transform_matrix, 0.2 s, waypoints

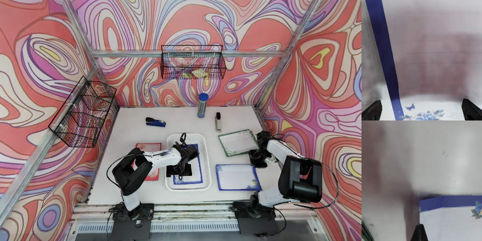R 226 -359 41, -1 0 -100, -100 1 1, 1. L 181 76 22, -2 4 -100, 5 -100 -4, 91. Camera -123 64 882, 64 0 -77, -1 -100 0
right matrix: -0.006 -1.000 -0.007 0.226 -1.000 0.006 -0.001 -0.359 0.001 0.007 -1.000 0.041; gripper: 0.001
left matrix: 0.999 0.051 -0.016 0.181 0.052 -0.998 0.036 0.076 -0.014 -0.037 -0.999 0.022; gripper: 0.091

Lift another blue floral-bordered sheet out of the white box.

right matrix: -0.010 -1.000 0.004 0.227 -1.000 0.010 0.000 -0.359 0.000 -0.004 -1.000 0.038; gripper: 0.000
left matrix: 0.999 0.054 -0.007 0.181 0.055 -0.997 0.051 0.075 -0.005 -0.052 -0.999 0.016
